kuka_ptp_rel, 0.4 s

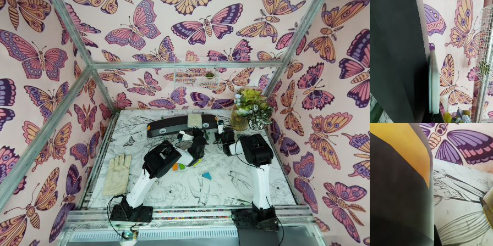R joints 15 134 64 50 5 -10, 555 -173 25, 92 15 -35, 23 -96 19, 4. L joints -47 131 71 58 -54 -86, 466 4 145, 99 13 -2, 3 -10 100, 3. Camera -118 43 898, 63 3 -77, 5 -100 1

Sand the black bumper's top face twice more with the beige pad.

R: GRIP(0.0)
L: PTP_REL {A1 9.71, A2 -9.69, A3 -21.34, A4 12.31, A5 9.87, A6 -6.36}
L: GRIP(0.0)
